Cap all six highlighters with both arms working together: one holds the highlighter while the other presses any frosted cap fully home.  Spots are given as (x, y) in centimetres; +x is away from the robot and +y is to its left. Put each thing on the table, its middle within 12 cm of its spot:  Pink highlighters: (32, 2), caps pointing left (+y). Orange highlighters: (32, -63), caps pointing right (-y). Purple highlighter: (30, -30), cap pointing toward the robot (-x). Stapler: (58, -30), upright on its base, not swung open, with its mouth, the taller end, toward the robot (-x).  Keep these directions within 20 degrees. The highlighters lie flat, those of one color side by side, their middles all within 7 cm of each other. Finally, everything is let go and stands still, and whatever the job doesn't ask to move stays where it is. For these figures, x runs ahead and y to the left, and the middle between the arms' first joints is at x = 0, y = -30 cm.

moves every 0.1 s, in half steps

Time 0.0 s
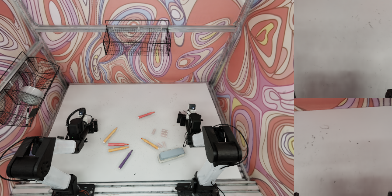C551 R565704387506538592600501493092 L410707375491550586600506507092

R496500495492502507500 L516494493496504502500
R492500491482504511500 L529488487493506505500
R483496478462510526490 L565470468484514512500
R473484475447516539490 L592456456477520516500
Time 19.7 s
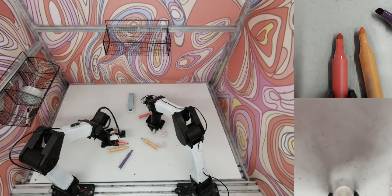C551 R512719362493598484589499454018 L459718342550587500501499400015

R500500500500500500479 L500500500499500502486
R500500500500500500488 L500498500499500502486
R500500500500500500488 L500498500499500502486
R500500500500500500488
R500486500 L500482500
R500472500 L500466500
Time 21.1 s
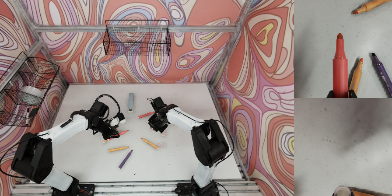C551 R508707361465592518569538438014 L462699347553585504549473417014

R407416576571538581490 L551456527483468481490
R406406566563530571490 L544472523490484485490
R408402551552518553490 L528480516495492488490
R419408532540512539490 L520478517503496488490
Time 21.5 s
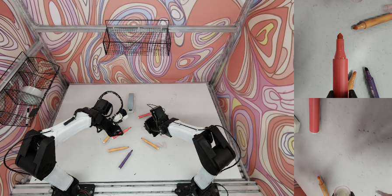C551 R497705363447576539548564440014 L466698348554584503557466425014

R439418525531510527490 L517474515505498487490
R460430521526508520490 L517474515507500488490
R478438522523508516490 L516474512507502488490
R488442525522508513490 L516474512507502488490
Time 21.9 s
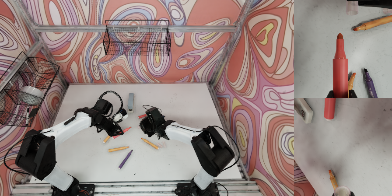C551 R491703363445572542543568441014 L467698349555584503557465426014

R490444524521506512490 L515476511506502490490
R491444523521504512490 L510480510507502492490
R490444522521502512490 L506486506505502496490
R490444522521502512490 L501492503
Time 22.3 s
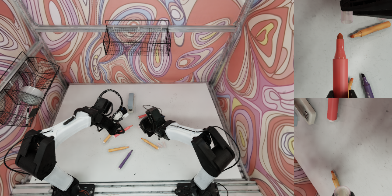C551 R491701364444570545542570442014 L469695350558581504555465425014

R491450520517502510490 L499494502
R494468515513502505490 L498496499
R495486509508500502490 L498496499
R498496503
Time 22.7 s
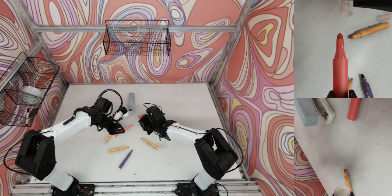C551 R490696366442565550538575447014 L469695350558581505555465424014

hold
hold
hold
hold
hold
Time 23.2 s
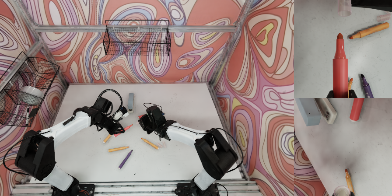C551 R490695366442564550538576447014 L469695350558581505555465424014

hold
R498502496 L501504494
R492502493 L506504490
R489502491 L504504489
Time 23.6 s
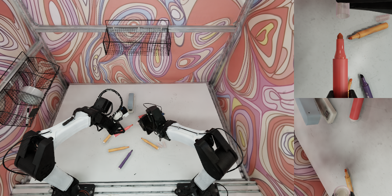C551 R489696365442564550539576448014 L469694350559581505554466423014

R487502490 L502508492
R491502495 L499512495
L498514496
L498514496
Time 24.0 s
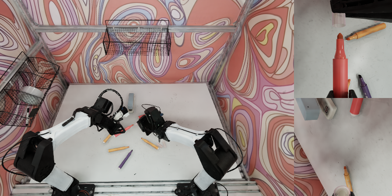C551 R488696364442564550540576449014 L470693350559581505554466423014

L498514496
L498514496
L498512496
L498510496
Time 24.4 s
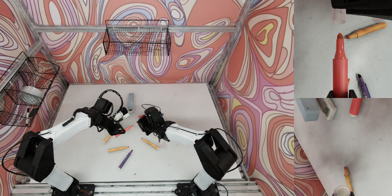C551 R488696364442564550539576448014 L470694349559581505554465424014

L498506499
L497504501
hold
hold
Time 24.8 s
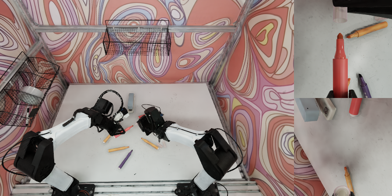C551 R488696364442564550539576447014 L470695349558581505555465424014

hold
R497500498 L500502500
R493500496 L500504500
R491500495
R491500495
R493500496
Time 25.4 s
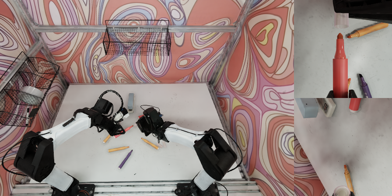C551 R487696363442565550539576448014 L470695349558581505555465424014

R492500498
R495500497
R497502498
hold
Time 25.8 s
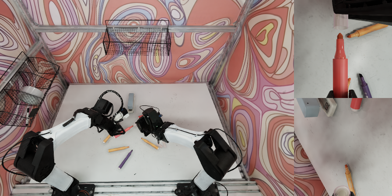C551 R486695363442564550539576448014 L469695349558581505555465424014

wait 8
R491502495498500499506 L502500501500500500506
R487502490
R479500485
R475500483
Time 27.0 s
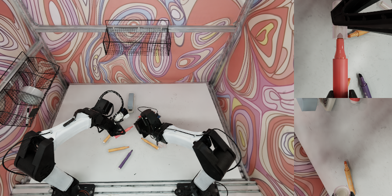C551 R484696361442564550539576448014 L470695349558581504555465424015

R474498485
R474500485
R461494471497492505500 L515482518510500490500
R449488456493480512500 L530466536522502483500
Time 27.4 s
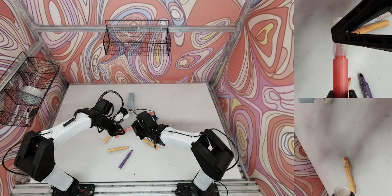C551 R481696359443565550539576447014 L469696349557582505555466424015

R433480436490466517500 L546444552531504474500
R414472413487454522500 L560424572543506465500
R410470408486450524500 L564416577547508463500
R407470402485448526500 L569410580550508462500
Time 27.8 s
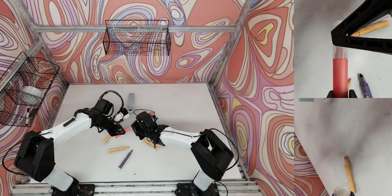C551 R480696359442564550539576447014 L470696349558582505555466424015

R426476425488460521500 L555430564539506469500
R445482447491470516500 L541450549529504478500
R469490473495484509500 L521472528515502486500
R495496497499498502500 L503492506502500497500
R505498507501504498500 L496500495497498501500
R518502517501510494500 L488508484491498504500
R516502516501508494500 L490508485491498504500
R515500513500508496500 L490508485491498504500
R514502512500508496500 L490508485491498504500
R514502512500508496500 L490508485491498504500
R514502512500508496500 L491508483491498504500
R515500513500508496500 L490508485491498504500
R512500511502508497500 L492508486494498503500
R512500511502506497500 L492506486494500503500
R512500511502506497500 L492506486494500503500
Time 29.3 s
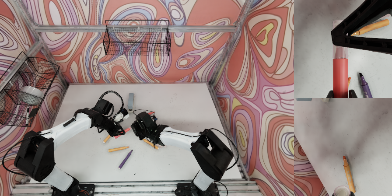C551 R480696358443565550539575447014 L469696348557582504555465424015

R511498513505506496500 L493506489494500503500
R511498513504506498500 L494504490
R509498512504506498500 L493504492
R509498512504506498500 L495504493
R510498510504506498500 L495504493
R510498510504506498500 L495504493
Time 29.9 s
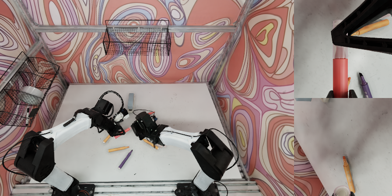C551 R480696358443565550539575446014 L469696348557582504555465424015

R501496503503500499490 L500498500501500498490
R491494495501496503490 L508492507505500496490
R491494495501496503517 L508492507505500496490
R493494496501496503517 L508492507
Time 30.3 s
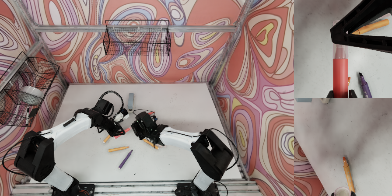C551 R481696359445566551539575446023 L469696347557582503556464425014

R491494495501496503514 L507492508505500496490
R477492484499488506500 L512486519511502493490
R471490478497484510500 L514486520513502494490
R467492474494482510500 L513486521513502494490
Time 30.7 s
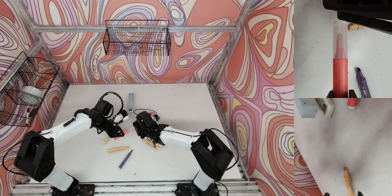C551 R483697362450566556539575446030 L468697346556583501556463426014

R474484464494482510500 L513486521513502494490
R485476459494482510500 L512486519511502493490
R512464451499476502500 L491496508499490506490
R536456442504466493500 L470508499484480519490
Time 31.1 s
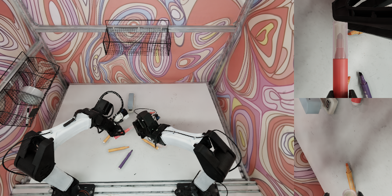C551 R484692360447564555540576449030 L469697348556582504557464426014

R562482432509442473500 L444512500469454533490
R580518426511420453500 L425512505458432540490
R589548431517404438500 L413512514454410547490
R587556430522392434500 L404520514451398553490
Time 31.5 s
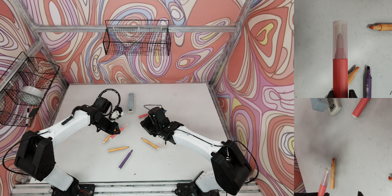C551 R497689358447570549567569472030 L460697349542591505581465453014

R583550433527382437500 L400524509453388556490
R579540435530376441500 L397524507458384557490
R577534436531372446496 L392522507467380557490
R572524440532370454500 L392520507473376558490
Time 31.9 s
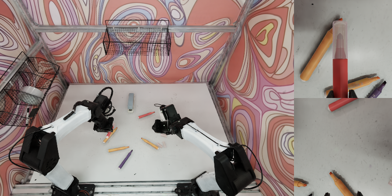C551 R514696355454581535589542521028 L448699352517598504598482507014

R568512447534366462500 L392518507482374559490
R564504454535364467500 L392516507488374560490
R558506464538366471500 L390514506499374562490
R551514472537368473500 L389512505505376563490
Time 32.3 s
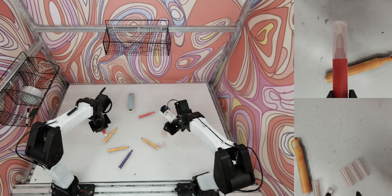C551 R530697356458586527569511572027 L437702354492600502579505561014

R528530472526388483500 L390510506515376562490
R506540469517406491500 L389508507521378563490
R482540459503436502500 L397512510530382559490
R471536455494458510500 L404516514535386555490
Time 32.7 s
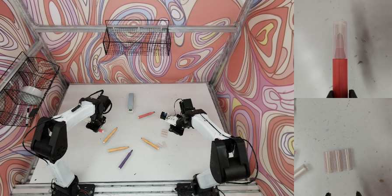C551 R536702357461589521536493593027 L425705357469595501531509595014

R470524457489476515500 L423534506531408546490
R470520457485484517500 L437552501525428537490
R470514460484490516500 L451560488511456529490
R472512461483492518500 L460564477499474525490
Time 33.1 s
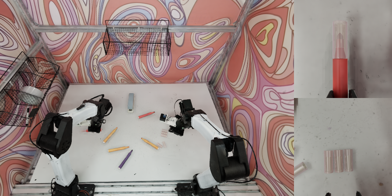C551 R536703357460589521531491595027 L420713359458591500497498600014

R473512459483494518500 L466546478494486522490
R473512459483494518500 L470530480492492518490
R475510463484494516500 L473514482493496517490
R479504472488496514500 L473508479490498517490
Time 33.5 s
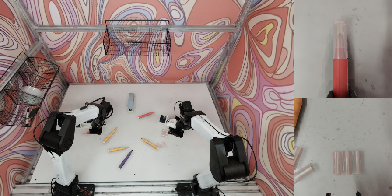C551 R534704354457589517530496595027 L419717359456590500493496600014

R482500480491496511500 L472506477488498516490
R487500486493498508500 L475506476487498515490
R492498491495498504500 L475506476487498515490
R496500495 L473506475487498515490
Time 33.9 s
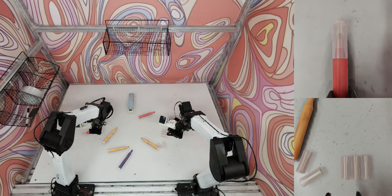C551 R532704352453587513528501596027 L418718359454589500493496600014

L477504475488500514490
L483502478490500510490
L490500485493500505490
L493498492
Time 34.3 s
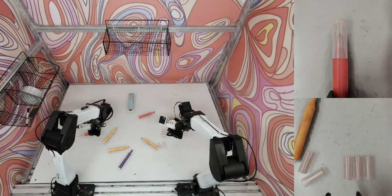C551 R532704352453587512528502596027 L416718356451587496493501600014

L498498496
hold
hold
hold
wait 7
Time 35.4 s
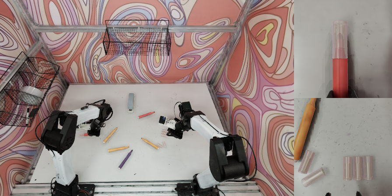C551 R532704352453587512528502596027 L415718356450587495492502600014

L501498503502500501514
L502500501500500500508
L501500503500500500506
hold
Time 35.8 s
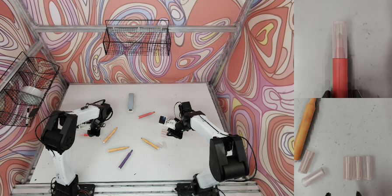C551 R532704352453587512528502596027 L415718356450587495492502600023

hold
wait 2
R496504511506500501500 L501486503
R492512521511500502500 L502472501
R487532515508500502500 L506444501498506499500
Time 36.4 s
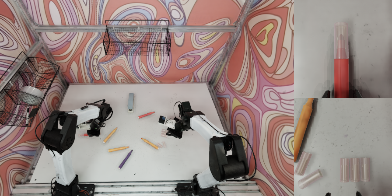C551 R531705353453587514527499596027 L415717355450586494492503600023

R485552505502502501500 L512418503495512497500
R488556493496502500500 L529416498484536491500
R492548491496504500500 L547424490473558487500
R495526497 L565448480458580480500
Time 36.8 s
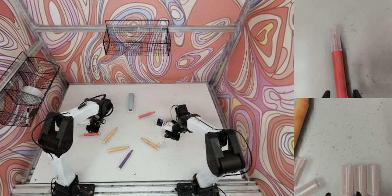C551 R529712353453587512527501596027 L419707356451587496509510599023

R498514499 L577466475449594477500
R500508500 L581474475448602474504
R501510498 L585474477448606474500
R500510496 L586474478451610474505
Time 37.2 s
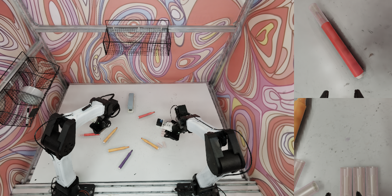C551 R529712353453587514528500596027 L430704353456590496555531578026

R501510494 L587472481453612470500
R499510497 L585474480454612471500
R497510505502500501500 L587474481456614472500
R493516508 L590474481459616471500
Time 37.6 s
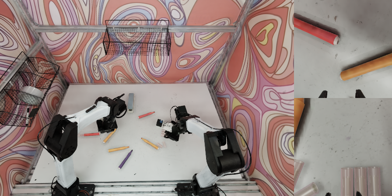C551 R529714353453587514528500596027 L441701351464593497589535529028

R493520505 L590476481460616472500
R491524499 L588480479462616473505
R491524495500500500500 L587482481465618473505
R491520495 L589486482467618474505
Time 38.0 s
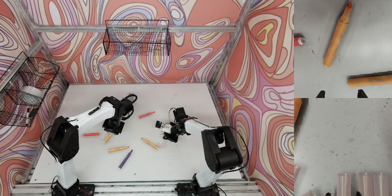C551 R528718353453587513528501596027 L453698348472596498592526470033

R494516494 L592488482468620475500
R497508498 L593488483471622474500
L593488483473622475500
L593486483477622475500
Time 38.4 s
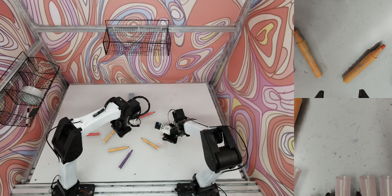C551 R527719352453587514528500596027 L465696346480598499561512421035

L595486484480622475500
L594486481483624474505
L596486482483624474505
L593484483487620474505
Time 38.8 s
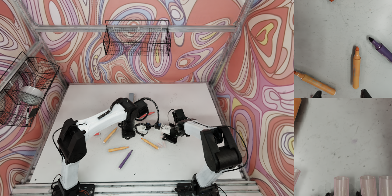C551 R527719352453587514528500596027 L477694344487599500507501400040

L592486484490616473500
L577488487492594477500
L565490491494574478500
L549492496497546482500
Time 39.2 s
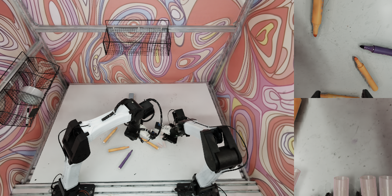C551 R527719352453587514528500596027 L485693342492600500464498407042

L539494497496528484500
L535494499497516485500
L533494498497510485500
L532496497496506486500
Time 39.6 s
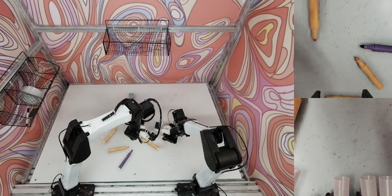C551 R527719352453587514528500596027 L486693342493600500457497410042

L531494499498504487500
L528496500498504487500
L519498499499502490500
L512500500
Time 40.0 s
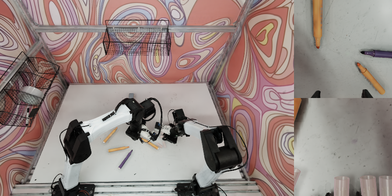C551 R527719352453587514528500596027 L488693342498600498455498411042

L506500501
hold
hold
hold
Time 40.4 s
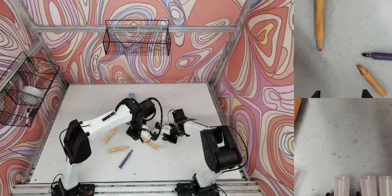C551 R527719352453587514528500596027 L489693342499600499455498411042

hold
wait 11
R500500500498500499474
R500500500498500499474
R500500500498500499487
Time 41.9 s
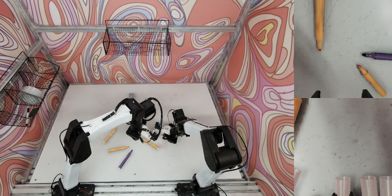C551 R527719352453587514528500596014 L489693342499600498455498411042

R502500501498500499487
R502500501498500499487
R501486503
R502474501
R503446502499506502490
R504418505501510503490
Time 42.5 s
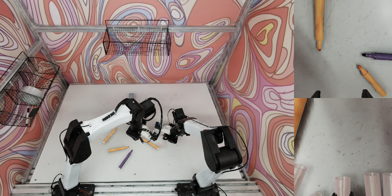C551 R527717351454588511529503596014 L489693342499600498455498411042

R519402499498530508490 L509498496498502503500
R534400494490548513490 L520500493497506505500
R552420477479570520490 L566506501501512503500
R564434473471586527490 L603516509504516498500
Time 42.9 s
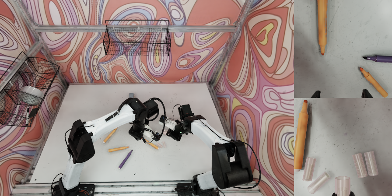C551 R533703350453586520550507586014 L495692342499600499452498413042

R562444469468590532490 L601532510504514498500
R555454460465588537490 L576544505501512498500
R536466466469570533490 L533540503499506502500
R522474474477552528490 L512530503499502502500
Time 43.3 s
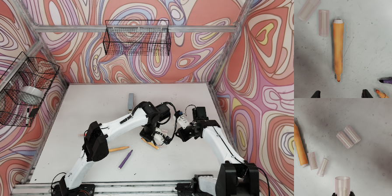C551 R543696346453584528579525556014 L506698342499600499446499416042

R506484482485530521490 L504516505
R500490488493516517490 L502514504
R497492494498508511490 L501510505
R495492497502504508490 L504508505
